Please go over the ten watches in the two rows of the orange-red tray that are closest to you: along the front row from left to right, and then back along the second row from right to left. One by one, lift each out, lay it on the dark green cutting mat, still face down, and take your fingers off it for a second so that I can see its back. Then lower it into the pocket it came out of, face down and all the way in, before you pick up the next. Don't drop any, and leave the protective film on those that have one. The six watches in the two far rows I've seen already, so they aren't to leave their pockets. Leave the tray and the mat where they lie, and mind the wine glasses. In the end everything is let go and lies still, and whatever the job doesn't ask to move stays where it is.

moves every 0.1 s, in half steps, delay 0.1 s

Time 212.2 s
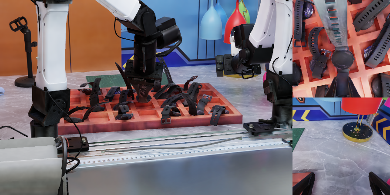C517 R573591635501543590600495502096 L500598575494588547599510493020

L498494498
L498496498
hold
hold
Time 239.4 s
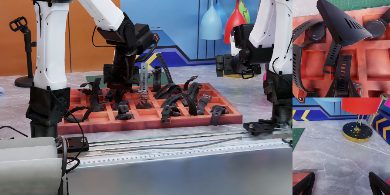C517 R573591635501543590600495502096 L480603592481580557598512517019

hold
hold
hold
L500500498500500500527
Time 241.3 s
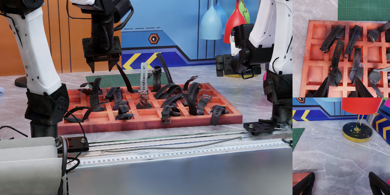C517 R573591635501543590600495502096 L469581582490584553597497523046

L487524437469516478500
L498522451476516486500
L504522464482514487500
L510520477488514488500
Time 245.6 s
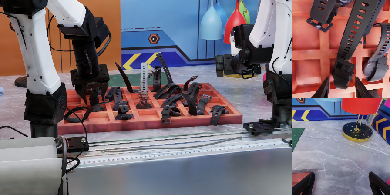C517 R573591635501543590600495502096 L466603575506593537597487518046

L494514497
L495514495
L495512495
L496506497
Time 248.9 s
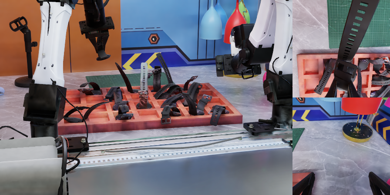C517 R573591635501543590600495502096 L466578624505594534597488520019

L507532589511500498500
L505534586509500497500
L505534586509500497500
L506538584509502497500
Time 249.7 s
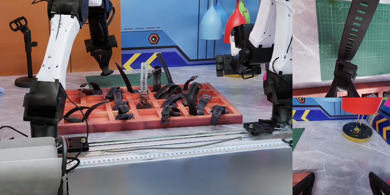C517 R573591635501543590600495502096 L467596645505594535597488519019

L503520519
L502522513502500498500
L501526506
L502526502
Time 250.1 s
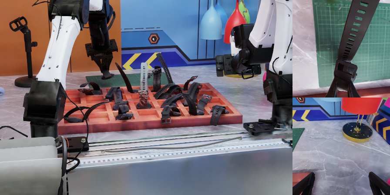C517 R573591635501543590600495502096 L467599646505593536597488519019

L502526502
L501524504
L501520508
L501520508
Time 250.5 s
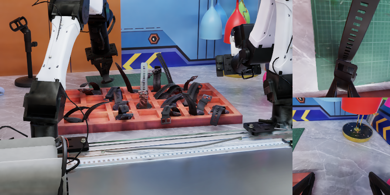C517 R573591635501543590600495502096 L467603646505594535597488519019

L503516509
L501512506
L501510506
L501510504
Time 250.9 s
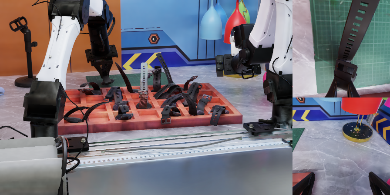C517 R573591635501543590600495502096 L467604646505593536597488519019

L501508504
L501508504
L502508502
L502504502
hold
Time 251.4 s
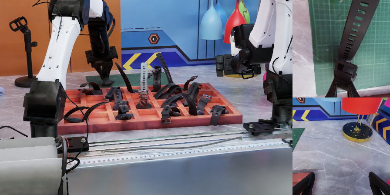C517 R573591635501543590600495502096 L467605646505593535597487519019

hold
hold
L500500500498500500528
L500500500498500500528
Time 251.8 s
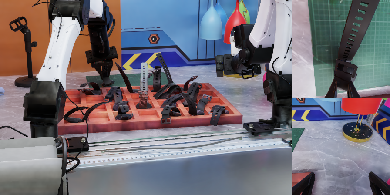C517 R573591635501543590600495502096 L467605647505593536597487519024

L500498500498500500516
L500496502
L500494502
L498496500
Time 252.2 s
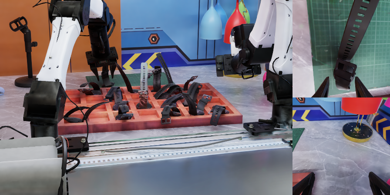C517 R573591635501543590600495502096 L467605647506593535597487519046

L499466504506500501515
L500434510513500498515
L502400502514500498522
L499372494516500499515
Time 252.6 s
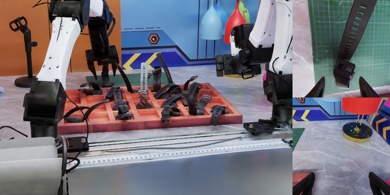C517 R573591635501543590600495502096 L467604647506593536597487519064

L497364483514500498508
L498364477513500498500
L498416486508500499500
L499474492
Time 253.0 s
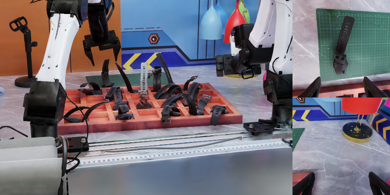C517 R573591635501543590600495502096 L467589646506592540597485518075

L499528496498500502500
L499554496494500501500
L500546500
L501554504496500501486
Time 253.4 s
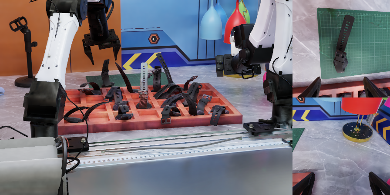C517 R573591635501543590600495502096 L467591645506592538597486519075

L501556504496500501486
L500556502496500501492
L500546500
L500536502498500502485
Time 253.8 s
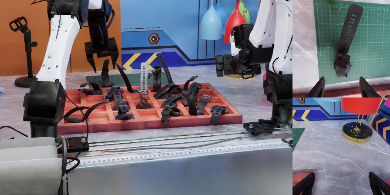C517 R573591635501543590600495502096 L467598646506593536597487519061

L501530504500500500485
L501530504500500500492
L501530504
L500526502
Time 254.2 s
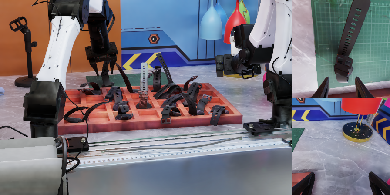C517 R573591635501543590600495502096 L467601646506593535597487519047

L500528500
L500528500
L500528500
L500526500
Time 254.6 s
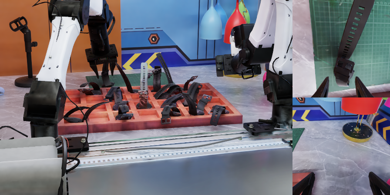C517 R573591635501543590600495502096 L467603647506593535597487519047

L500522498
L500516498
L501514496
L499514496
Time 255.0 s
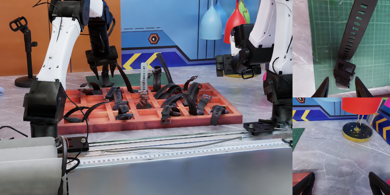C517 R573591635501543590600495502096 L467605647506593535597487519047

L499514496
L500512498
L500506500
hold
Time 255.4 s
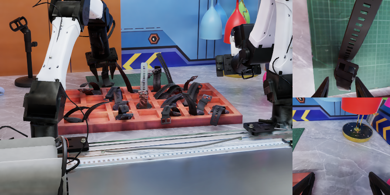C517 R573591635501543590600495502096 L467606647505594535597487519047

hold
hold
hold
hold
L500500498500500500468
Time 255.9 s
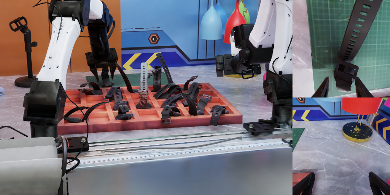C517 R573591635501543590600495502096 L467606647506593535597487519047

L500500498500500500468
L500500500500500500484
hold
hold
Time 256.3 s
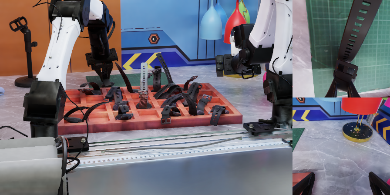C517 R573591635501543590600495502096 L467607647506594535597487519019

hold
L505456507508500499506
L509414516514502498500
L512378502516502499500
L516344491517504497500
L513350462513504498500
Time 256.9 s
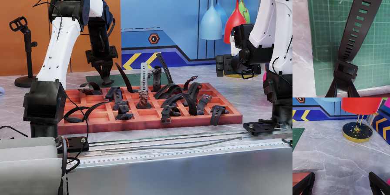C517 R573591635501543590600495502096 L467603646506593535597487519019

L508366443508504499500
L505392424
L505424412498502500500
L505436412
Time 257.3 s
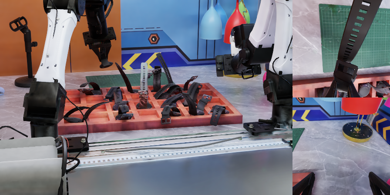C517 R573591635501543590600495502096 L466587639506592538597486518019

L506430420
L505422424
L505414424508500499500
L503414423508500499500
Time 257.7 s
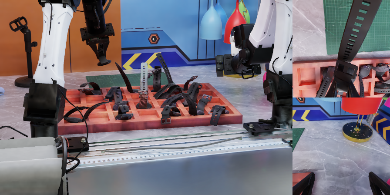C517 R573591635501543590600495502096 L466581626506594534598487518019

L502420421
L500426421
L498432418
L497448414
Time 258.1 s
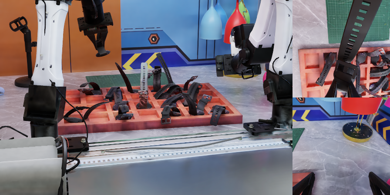C517 R573591635501543590600495502096 L466572615507593536598486517019

L496464410
L496490410
L496506416504496501500
L498520429508494501500
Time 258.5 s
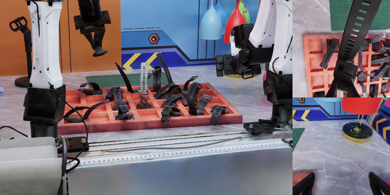C517 R573591635501543590600495502096 L465570601507594534598486517019

L500526443510494500500
L500528451514494500500
L501528460514496498500
L500530464514496498500
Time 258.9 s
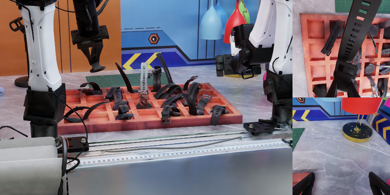C517 R573591635501543590600495502096 L465579588506595531598488518019

L500532465514494498500
L497532469514494498500
L498526475514494498500
L498518486516494499500
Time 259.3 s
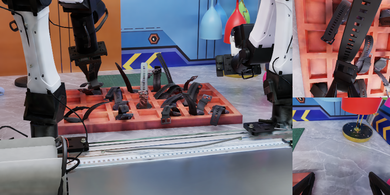C517 R573591635501543590600495502096 L464589579505595531597488520019

L502512498514496498500
L503508505512496500500
L503504509510498500500
L503504507510498502500
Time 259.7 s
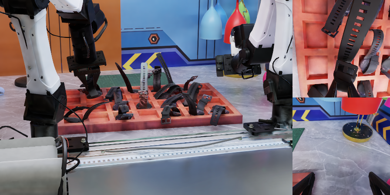C517 R573591635501543590600495502096 L463594576505595532597488521019

L501502504508498501500
L501502504508498501500
L501502506508498501500
L501506506506498501500
